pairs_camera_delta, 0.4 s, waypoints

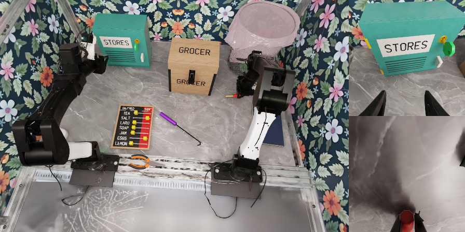R 328 -108 1021, -11 45 88, -1 89 -46, 14. L -314 -251 856, 21 -57 79, 97 21 -11, 49. Camera 878, 0 -46 -89

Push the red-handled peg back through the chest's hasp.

R: position x=+0 y=+0 z=+0 grip=-10 | L: position x=-12 y=+10 z=+10 rotation rx=+0.0 ry=+1.1 rz=+2.0 grip=+1
